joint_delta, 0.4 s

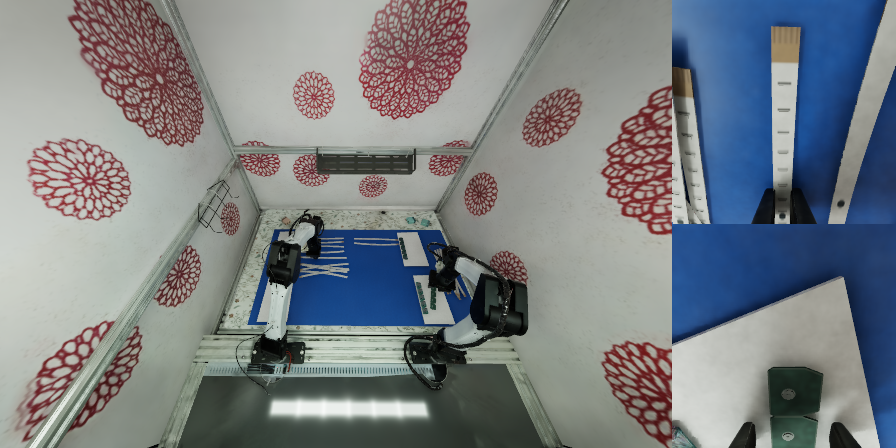R joints -16 95 53 -50 0 5, 254 -376 21, 0 0 -100, -35 -94 0, 40. L joints -14 134 108 -67 2 -103, 422 193 15, -5 -3 -100, 100 -2 -5, 8. Camera -94 83 881, 65 0 -76, 0 -100 0

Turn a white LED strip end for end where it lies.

R500500500499500500501 L513483492514480505496
